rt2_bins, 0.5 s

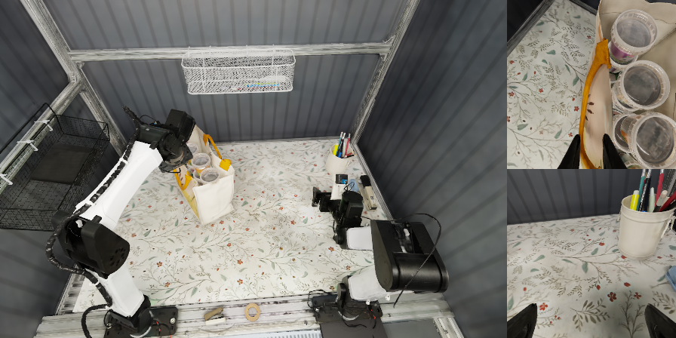R 368 -328 104, 94 0 -33, -3 -100 -9, 92. L 418 210 261, 53 26 -80, 51 -86 5, 21. Camera -115 -22 825, 64 -4 -76, -7 -100 -1

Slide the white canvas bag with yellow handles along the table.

0 128 128 128 128 128 128 0 134 118 128 126 135 133 198
